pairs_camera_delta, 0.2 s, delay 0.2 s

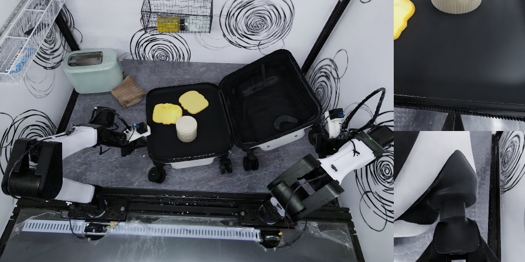R 429 21 817, -11 -27 96, 99 -9 8, 43. L -201 54 913, 75 20 63, 22 82 -52, 0. Camera 894, 2 -51 -86

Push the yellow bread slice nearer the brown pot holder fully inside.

R: position x=-2 y=-2 z=-1 rotation rx=+0.3 ry=-0.8 rz=-0.7 grip=-7 | L: position x=+1 y=-6 z=-2 rotation rx=+1.2 ry=+0.4 rz=-0.2 grip=+1
